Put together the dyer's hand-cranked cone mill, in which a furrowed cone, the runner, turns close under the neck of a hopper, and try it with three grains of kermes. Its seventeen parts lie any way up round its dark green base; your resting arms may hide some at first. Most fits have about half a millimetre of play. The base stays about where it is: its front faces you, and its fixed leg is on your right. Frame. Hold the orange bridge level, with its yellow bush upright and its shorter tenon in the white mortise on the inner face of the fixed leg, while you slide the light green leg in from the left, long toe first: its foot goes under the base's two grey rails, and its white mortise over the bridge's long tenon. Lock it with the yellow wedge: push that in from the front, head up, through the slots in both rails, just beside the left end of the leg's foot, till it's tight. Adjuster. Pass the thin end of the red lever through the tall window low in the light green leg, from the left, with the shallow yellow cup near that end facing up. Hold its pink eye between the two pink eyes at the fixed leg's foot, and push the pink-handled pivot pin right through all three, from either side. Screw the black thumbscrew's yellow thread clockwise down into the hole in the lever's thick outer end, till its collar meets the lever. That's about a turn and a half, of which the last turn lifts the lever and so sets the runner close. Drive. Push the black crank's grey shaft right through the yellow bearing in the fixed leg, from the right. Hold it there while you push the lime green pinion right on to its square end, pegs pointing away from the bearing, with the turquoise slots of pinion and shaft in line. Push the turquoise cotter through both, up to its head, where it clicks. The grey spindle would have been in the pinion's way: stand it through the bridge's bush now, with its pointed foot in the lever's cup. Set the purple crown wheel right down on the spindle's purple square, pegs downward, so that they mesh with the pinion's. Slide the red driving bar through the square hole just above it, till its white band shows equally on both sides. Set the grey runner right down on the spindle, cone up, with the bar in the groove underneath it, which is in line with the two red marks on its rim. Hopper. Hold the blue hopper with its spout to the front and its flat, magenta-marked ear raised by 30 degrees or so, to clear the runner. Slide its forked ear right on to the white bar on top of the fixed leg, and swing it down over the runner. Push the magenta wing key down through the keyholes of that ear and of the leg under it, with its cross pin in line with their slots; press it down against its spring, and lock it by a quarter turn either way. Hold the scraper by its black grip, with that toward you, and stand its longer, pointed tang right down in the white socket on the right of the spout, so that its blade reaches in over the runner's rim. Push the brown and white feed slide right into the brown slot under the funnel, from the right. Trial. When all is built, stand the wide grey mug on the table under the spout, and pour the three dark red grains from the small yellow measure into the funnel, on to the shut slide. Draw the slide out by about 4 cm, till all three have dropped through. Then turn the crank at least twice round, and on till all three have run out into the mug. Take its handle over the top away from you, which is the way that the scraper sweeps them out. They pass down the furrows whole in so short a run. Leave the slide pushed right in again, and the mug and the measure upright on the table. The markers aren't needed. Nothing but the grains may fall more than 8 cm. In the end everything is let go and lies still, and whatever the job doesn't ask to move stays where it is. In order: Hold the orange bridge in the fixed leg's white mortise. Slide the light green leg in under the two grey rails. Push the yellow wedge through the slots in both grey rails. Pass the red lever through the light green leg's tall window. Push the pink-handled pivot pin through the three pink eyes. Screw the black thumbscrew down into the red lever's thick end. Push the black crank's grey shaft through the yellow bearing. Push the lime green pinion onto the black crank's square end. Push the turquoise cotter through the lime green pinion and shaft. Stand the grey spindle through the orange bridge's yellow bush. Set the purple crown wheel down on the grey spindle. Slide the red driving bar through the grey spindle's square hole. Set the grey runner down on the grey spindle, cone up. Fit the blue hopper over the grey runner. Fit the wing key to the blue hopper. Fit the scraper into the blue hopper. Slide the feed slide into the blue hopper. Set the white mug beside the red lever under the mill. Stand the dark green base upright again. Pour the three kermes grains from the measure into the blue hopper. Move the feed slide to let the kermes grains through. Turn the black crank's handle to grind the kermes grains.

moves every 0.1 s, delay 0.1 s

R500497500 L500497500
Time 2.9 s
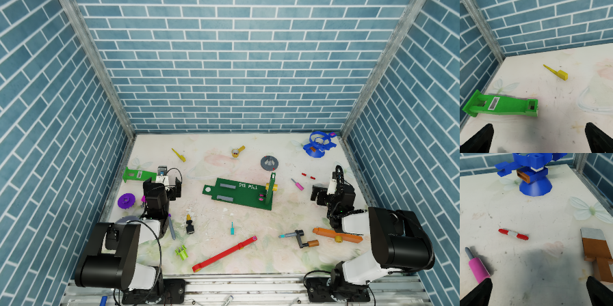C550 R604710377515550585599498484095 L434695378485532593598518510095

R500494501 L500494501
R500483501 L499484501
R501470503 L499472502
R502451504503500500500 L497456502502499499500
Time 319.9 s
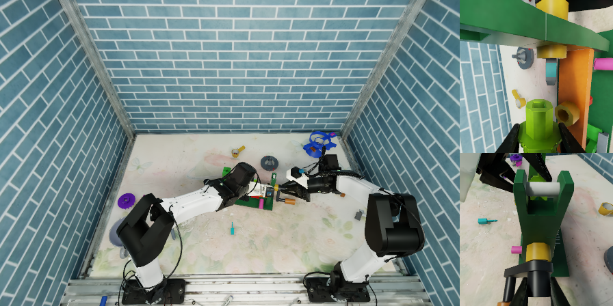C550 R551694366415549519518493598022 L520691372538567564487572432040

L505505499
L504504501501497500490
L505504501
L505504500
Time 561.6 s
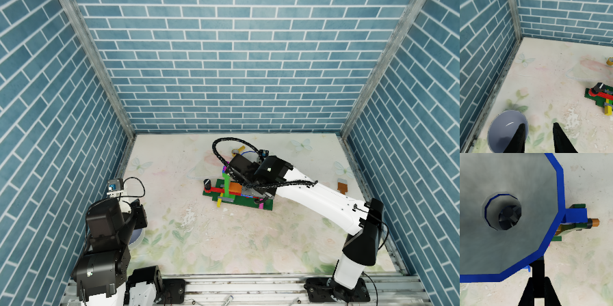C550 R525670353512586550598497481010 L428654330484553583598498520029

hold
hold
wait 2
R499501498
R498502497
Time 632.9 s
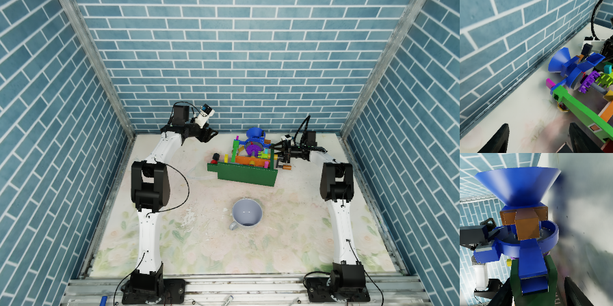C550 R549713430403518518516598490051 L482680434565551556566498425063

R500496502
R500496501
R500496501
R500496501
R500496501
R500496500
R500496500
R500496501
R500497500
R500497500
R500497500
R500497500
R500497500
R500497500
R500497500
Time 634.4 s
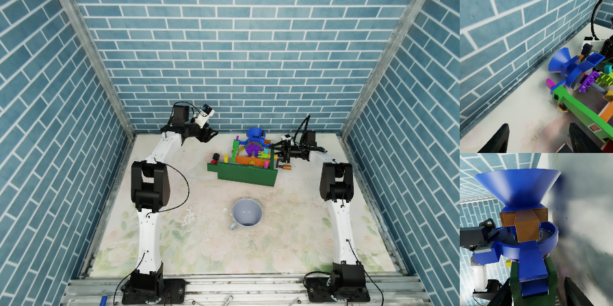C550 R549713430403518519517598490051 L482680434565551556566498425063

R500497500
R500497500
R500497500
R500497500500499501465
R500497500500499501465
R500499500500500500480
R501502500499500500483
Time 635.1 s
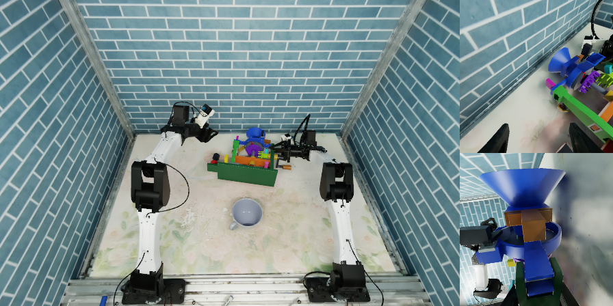C550 R548712430403518518516598491034 L482680434565551556566498425063

R501502500499500500483
R501501500499500500483
R501499499501500500490
R500497499502500500490
R500492497506500499490
R500486495510500498490
R499480492514500498490
R498474491518499497490
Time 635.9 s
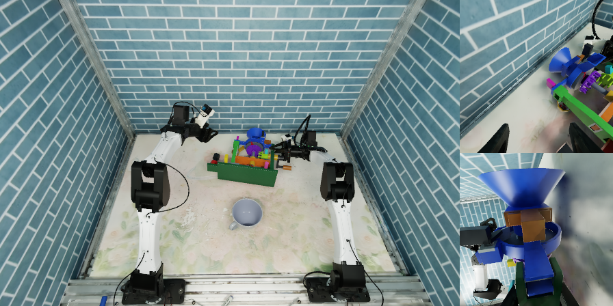C550 R549712429404518519517598490034 L482680434565551556566498425063

R496469491522499497490
R494463491526498497490
R493460490529497497490
R492457490531496497490
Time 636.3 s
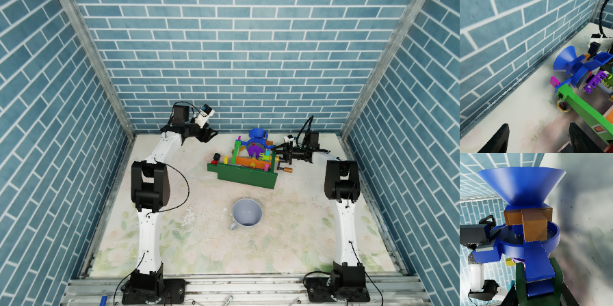C550 R550710426405520522519598495034 L482680434565551556566498425063

R491457489532496497490
R490457488532496497490
R490456487534495497490
R489456486534494497490
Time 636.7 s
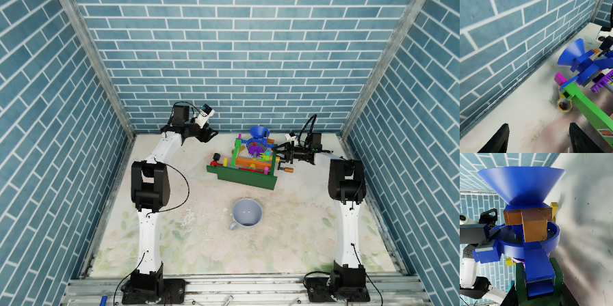C550 R550705423405520526523597506034 L482680434565551556566498425063

R489457484534494497490
R489459483534494497490
R489460481534494497490
R489462481534494498490
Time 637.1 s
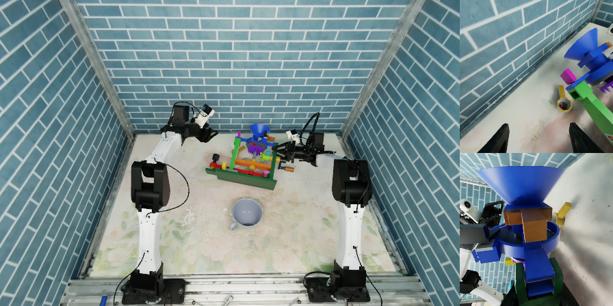C550 R549699419406520528526594522034 L482680434565551556566498425063

R489465479533494498490
R490466479532494498490
R490470481530494498490
R491474484527494499490
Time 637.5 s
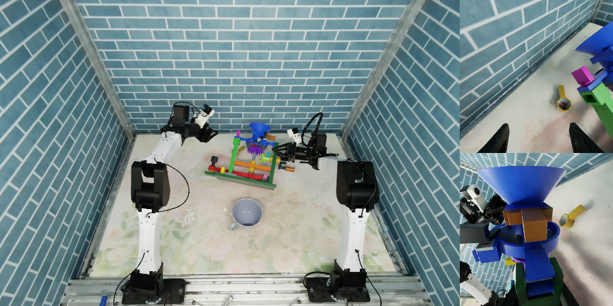C550 R548693414407518531530588537034 L482680434565551556566498425063

R492477486524494499490
R492479487523494499490
R492480488522494499490
R493481488522495499490
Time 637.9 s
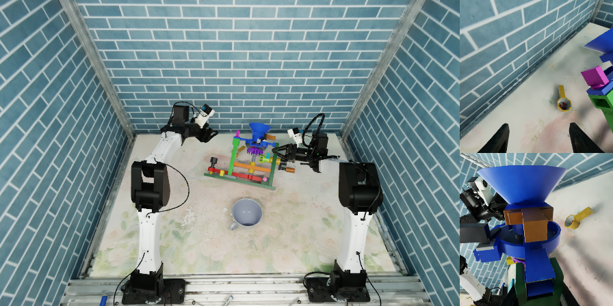C550 R547690411407517532530584545034 L482680434565551556566498425063

R493482491520495499490
R494484493518495499490
R494485495516495500490
R494486495516496500490
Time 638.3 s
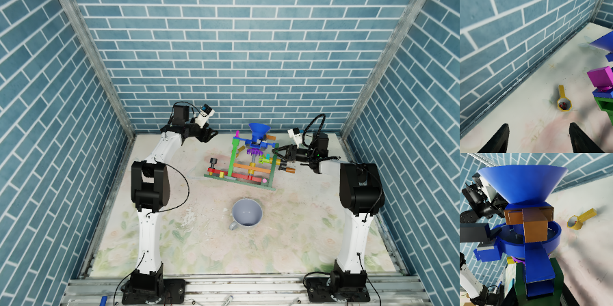C550 R547689410407516532530582549034 L482680434565551556566498425063

R494486496516496500490
R495486496516496500490
R495487497515496500490
R496488498513497500490
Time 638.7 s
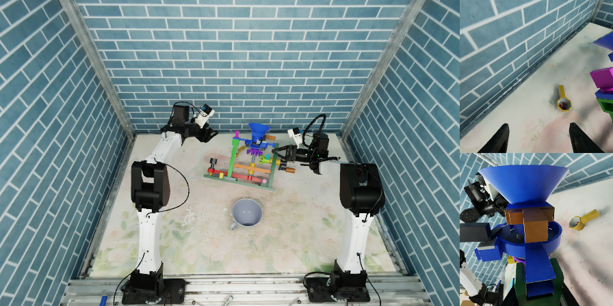C550 R546688409406514531529580552033 L482680434565551556566498425063

R497491500509499499490
R499495503505501499490
R501498505502502499490
R503500507498504499490
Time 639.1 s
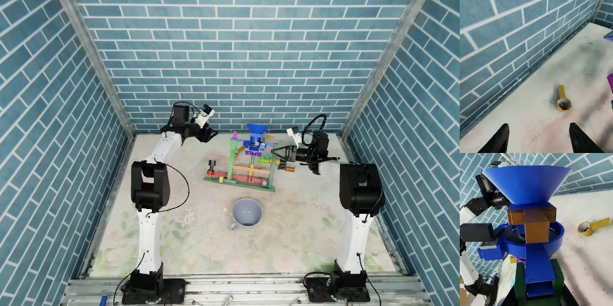C550 R544685407404511526526573563033 L482680434565551556566498425063

R503501507496505500490
R503502507495505500490
R503502507495505500490
R503501505497505499490
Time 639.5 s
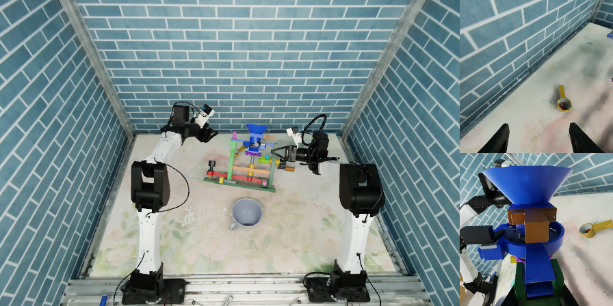C550 R544685407404510526525572565033 L482680434565551556566498425063

R503500503498504499490
R502497497502504499490
R501495492506504498490
R500494487509504498490
R500494485510504498490
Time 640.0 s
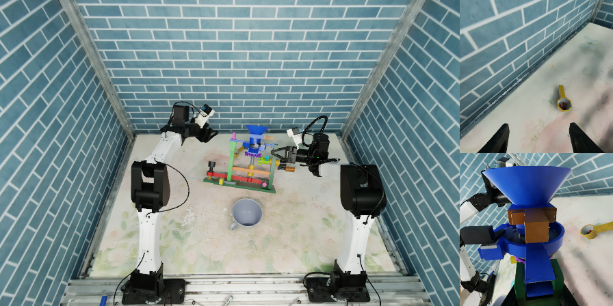C550 R544684405404509526525569568033 L482680434565551556566498425063

R500494485510504498490
R500494485510504498490
R500495485510504498490
R500496485510504498490
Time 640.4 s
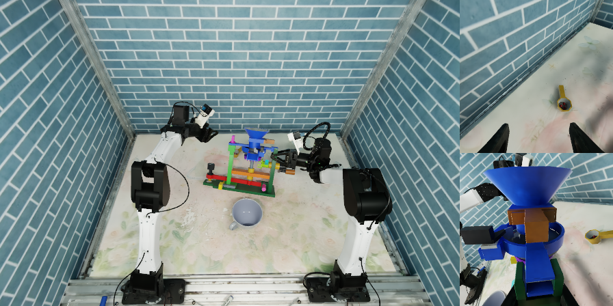C550 R542681398404507528527556579033 L482680434565551556566498425063

R500497485510504498490
R500497485510504498490
R500498485510504498490
R500498485509504499490
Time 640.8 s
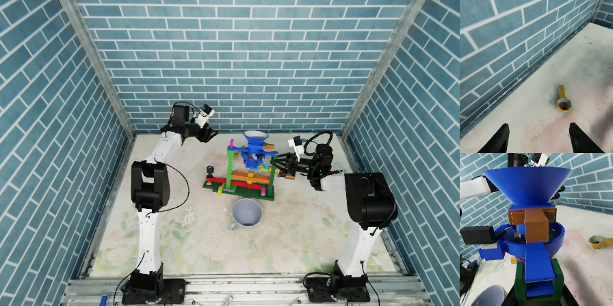C550 R541680391404505529528542586033 L482680434565551556566498425063

R500499486509504499490
R501499486509504499490
R501500487508504499490
R501500487508505499490
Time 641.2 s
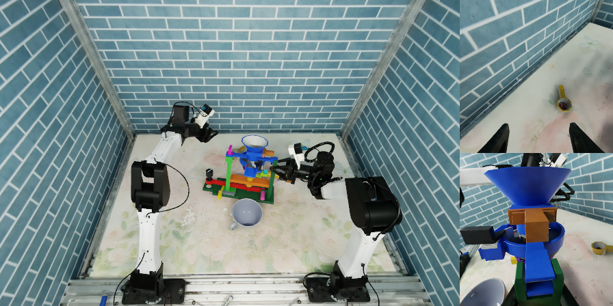C550 R540680384404503529529527592033 L482680434565551556566498425063

R501500491506505500490
R502500493504505500490
R503499498501505501490
R503499500500505501490
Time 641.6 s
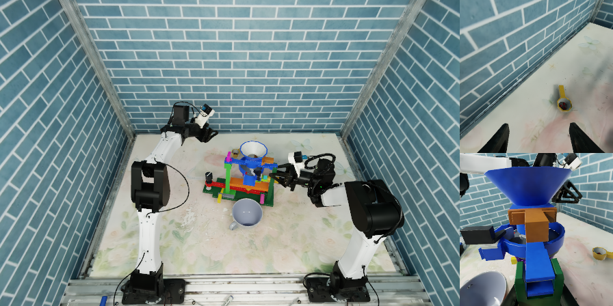C550 R539681378404501529529514595033 L482680434565551556566498425063

R503498501499505501490
R503498501499505501490
R503498501499505501490
R503498501499505502490
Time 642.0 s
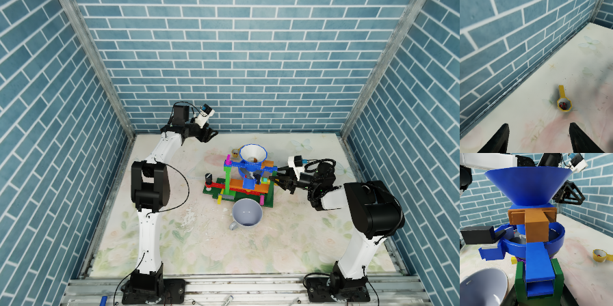C550 R538681376404501529529509595033 L482680434565551556566498425063

R503498501499505502490
R503498501499505502490
R503498502499505502490
R504498502499505502490
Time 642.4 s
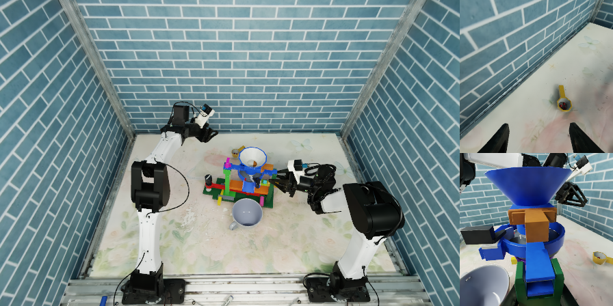C550 R538682373404500529529503596033 L482680434565551556566498425063

R503498502499505502490
R504498502499505502490
R504498502499505502490
R503499501499505502490
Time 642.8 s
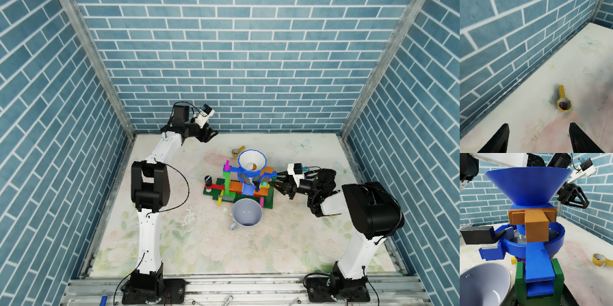C550 R537682371404499529529498596033 L482680434565551556566498425063

R503499501499505502490
R503499501500505502490
R504499501499504501490
R504499502499504501490
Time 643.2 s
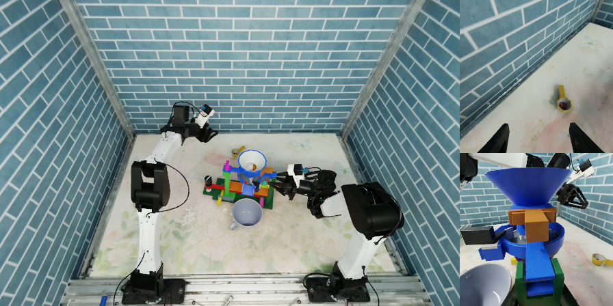C550 R537682371405498530530498595033 L482680434565551556566498425063

R504499502499503501490
R504499502499503501490
R504499502499503501490
R504499502499503501490
R503499502499503501490
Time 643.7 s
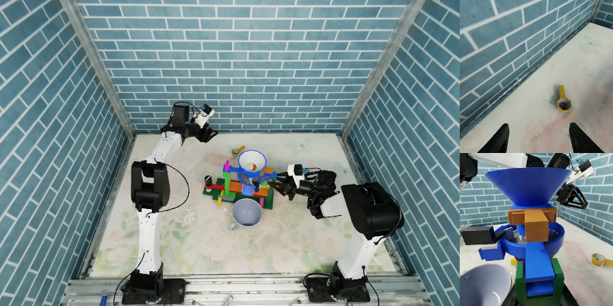C550 R537682371405498531531498595033 L482680434565551556566498425063

R502499502
R502499502
R502499502
R502499502
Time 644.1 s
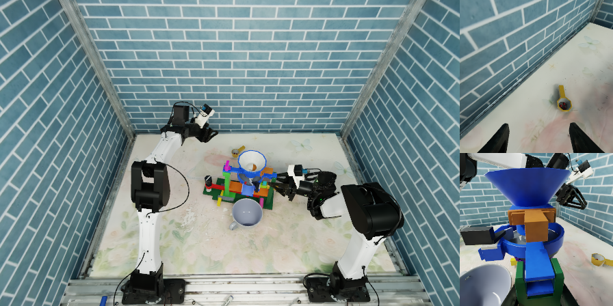C550 R537682370405498532532498595033 L482680434565551556566498425063

R501500501500500500490
R500500500
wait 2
R500500500500500500520
R500500500500500500520
R499502499500499499516
R497514494497494498500
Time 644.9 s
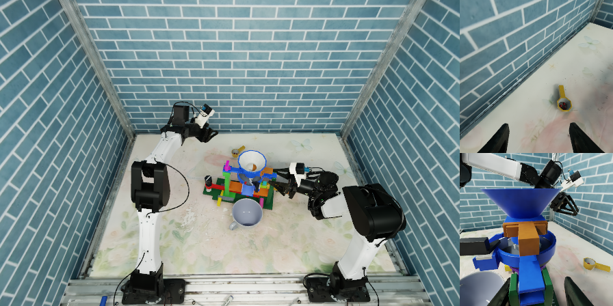C550 R538678372407494537537495593051 L482680434565551556566498425063

R496519493494493497500
R496519493495493497500
R496517494495494497500
R497513495496495498500
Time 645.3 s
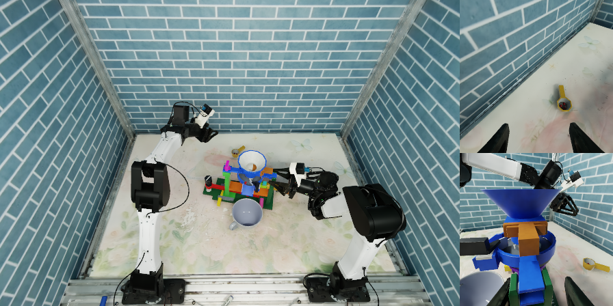C550 R538679372407496536536496593052 L482680434565551556566498425063

R498507497498497499500
R499502498
hold
hold
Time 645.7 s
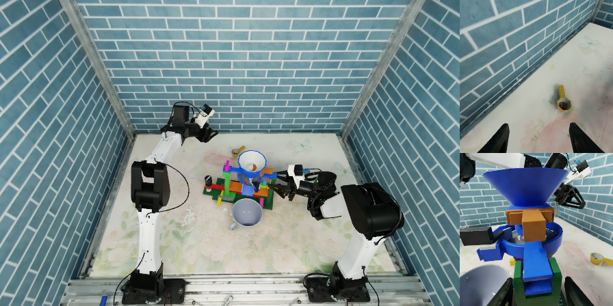C550 R538682371405498532533498595052 L482680434565551556566498425063

hold
hold
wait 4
R503499502 L500505498499501500460
R507499503500502500500 L500510496498503501460
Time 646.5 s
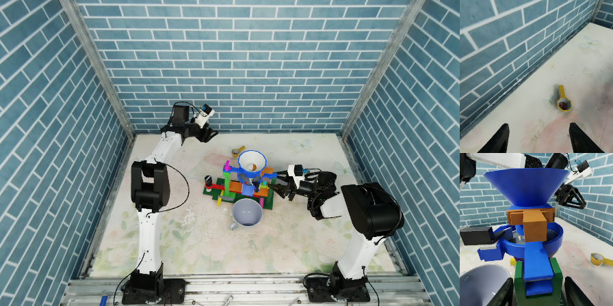C550 R538682371405498532532498595052 L482680434565551556566498425054

R509499502 L500526486493508503460
R510500499 L501542477489514505476
R510500496 L501560463484521506487
R510500493 L500574453480526505500
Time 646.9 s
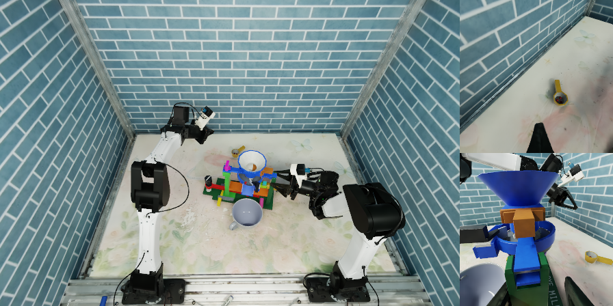C550 R540682372406498534534498594052 L482684430567555550561497421000

R512500493 L500581441476530501500
R513500492 L501580431473533498500
R514500491499500500500 L502567422472533491500
R514500491 L504553418472532485500
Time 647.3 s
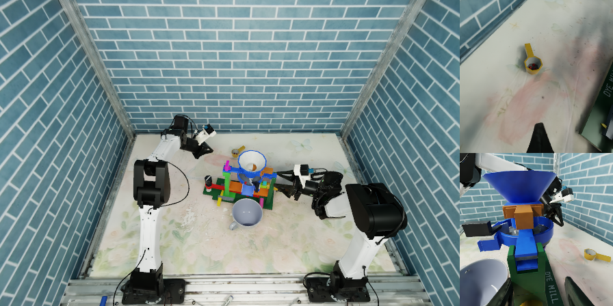C550 R544683371406498534534498594052 L481703416573565520540483410000

R516496491498501500500 L504536424476525482500
R516493489498502500500 L504523434479519481500
R521481488497506500500 L504513451485512484500
R526474487495510500500 L503511462488507488500
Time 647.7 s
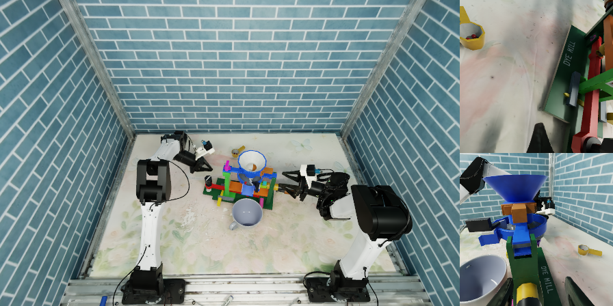C550 R549682371407498537537499593052 L480712399580559492515466407000

R532468484491515500500 L503513473489504491500
R535469481488519501500 L502511480489502493500
R535480477484523501500 L502506487491501494500
R534491476480525501500 L502506488491500494500
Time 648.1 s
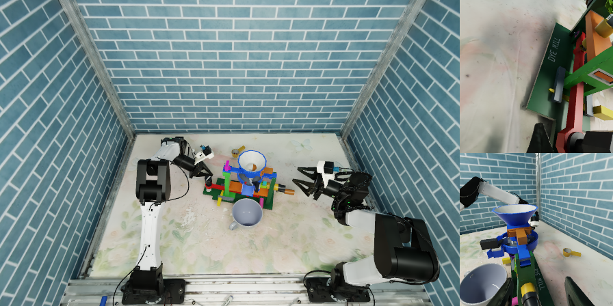C550 R560666366414498551551497586052 L480714394582555486509463407000

R534499480478528502500 L501507489491500495500
R534504485476529502500 L501507489490500495500
R535505488475531501500 L501507489490500495500
R537501489475532500500 L501507490491499496500
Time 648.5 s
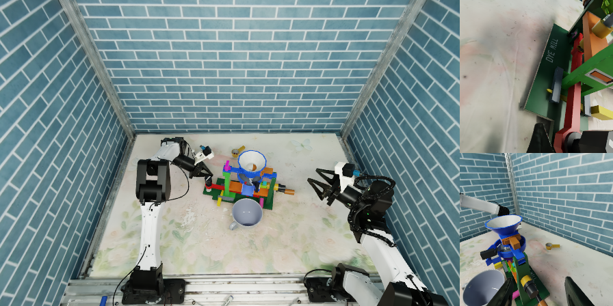C550 R571658359431504572572505569052 L480714393583554485508462408000

R536496483477532498500 L501505492493499497500
R535498475477532497500 L501501495496500498500
R532508465475532497500 L501502496497500499500
R530513459473533496500 L500503497
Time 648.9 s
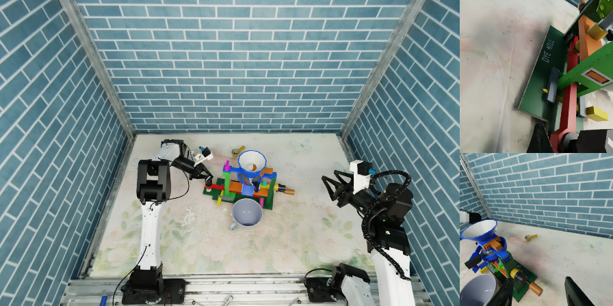C550 R580651354453515587588511546052 L481715391585550483507457410000

R533519458473535494500 L500502499
R536521460473536491500
R539523463475535490500
R542520465478534488500
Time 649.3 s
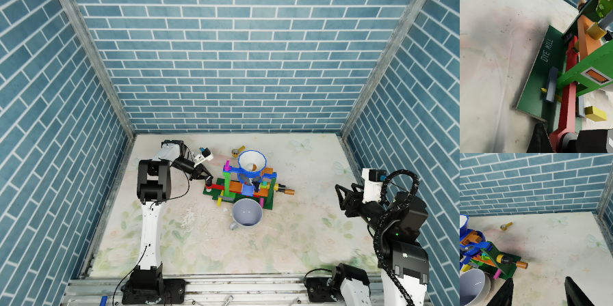C550 R589650342487537592599510510052 L481715391585549482507455411000

R538513470485528489500
R531506477491522491500
R521503484495515494500
R512499490499509496500
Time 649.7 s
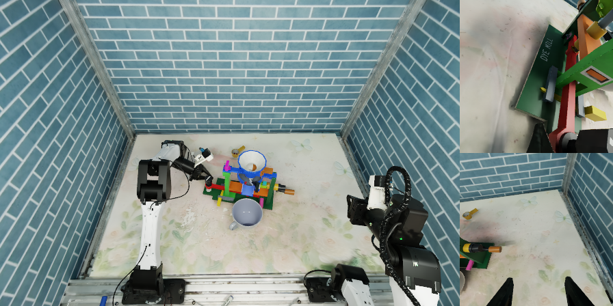C550 R598654334513552585599499486052 L481716390585549481507455411000

R506496494501505498500
R504495497502503499500
R502494498503502500500
R501493498503501500500
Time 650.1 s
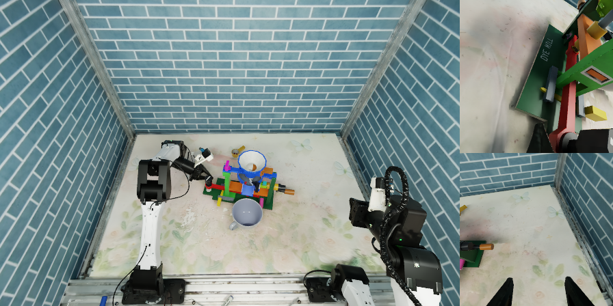C550 R600655332517554583598497482052 L481716390585549481507455411000

R501493499503501500500
R500495499
R500498500
hold
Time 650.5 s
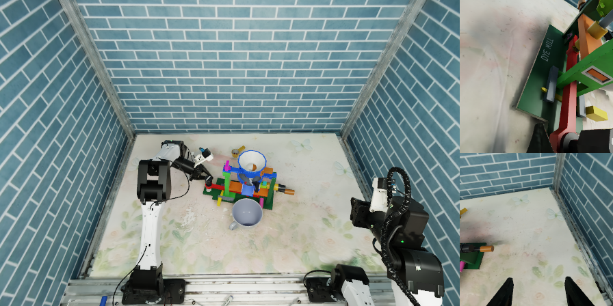C550 R600654332518552583598497480052 L481716391585549482507455411000

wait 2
L499499499
L499499498
L499499496
L499498494
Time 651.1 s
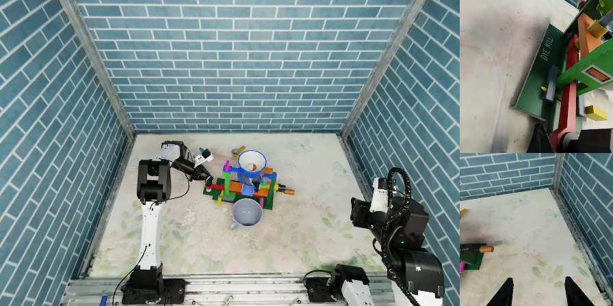C550 R600654332518552584598497480052 L481716390585549481507454411000

L498495494
L498491495503500501500
L497488496504500501500
L497488495504500501500
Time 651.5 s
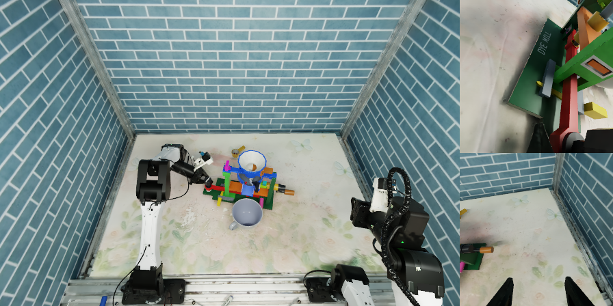C550 R600654332518552584598497480052 L481718387585549480507453412000

L497490496503500501500
L497491497
L498492500
L498492500
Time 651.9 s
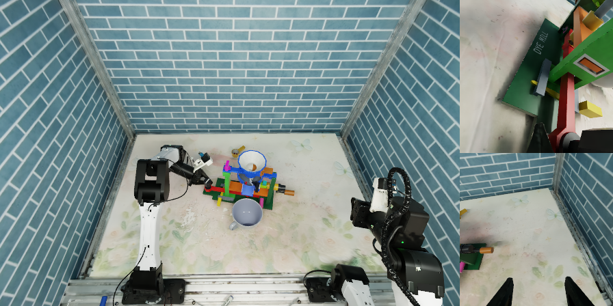C550 R600654332518552584598497480052 L480718385585549481507454412000

L498492500
L498492500
L498492500
L498492501
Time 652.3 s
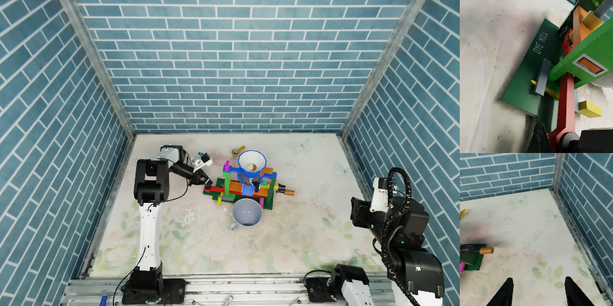C550 R600653332519551584598497480052 L480717385585549481507454412000

L498495501
L499498500
hold
hold
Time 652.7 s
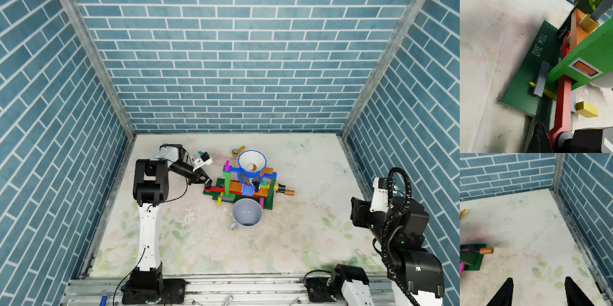C550 R600653332519551584598497480052 L480716386585550482507455411000

hold
L502494505
L504488510
L505484516
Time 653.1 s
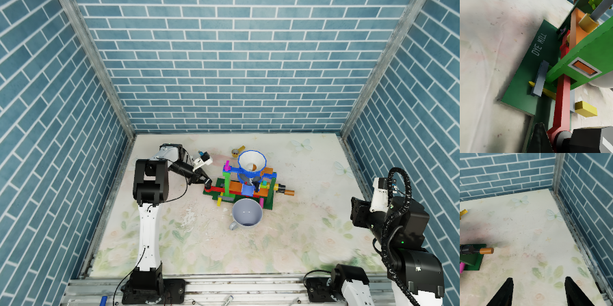C550 R600653332519551584598497480052 L480715386584550482507455411000

L506485516
L505496508496501500500
L504509500493501500500
L503519495491500500500
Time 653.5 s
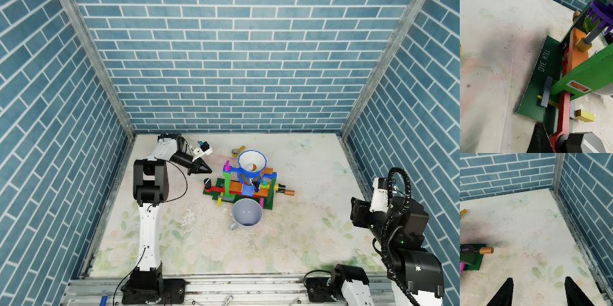C550 R600654332518552584598497480052 L480705392585551486507462408000

L503521494492500500500
L503519496494500500500
L503518496494500500500
L502517497495500500500
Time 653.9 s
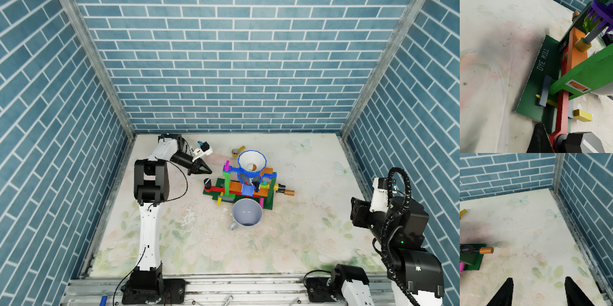C550 R600654332518552584598497480052 L480707392585551484507459409000

L502512497496500500500
L502505498
L502500499
L502499500
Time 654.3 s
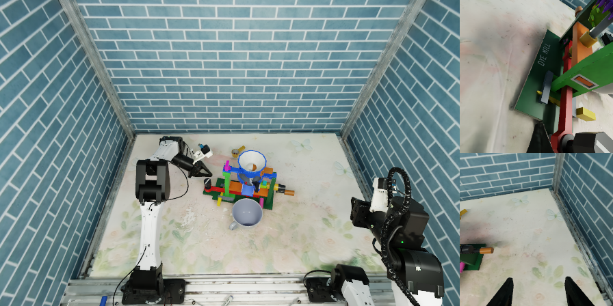C550 R600654332518552584598497480052 L480710391584550482508455411000

L502499500
hold
hold
hold
